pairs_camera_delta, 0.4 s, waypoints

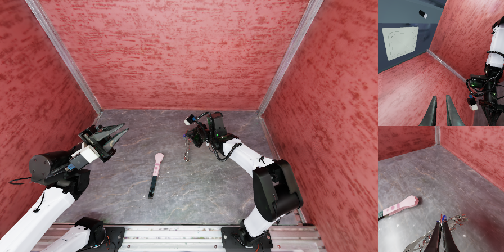R -4 41 774, -74 -4 67, 53 -66 54, 2. L -187 8 434, 86 -49 -12, 50 80 32, 12. Camera 798, 1 -64 -77

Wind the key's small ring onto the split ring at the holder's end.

R: position x=+36 y=+49 z=+10 rotation rx=-6.2 ry=+5.2 rz=-5.8 grip=-2 | L: position x=+0 y=+0 z=+0 rotation rx=-0.1 ry=+0.0 rz=-0.4 grip=+1
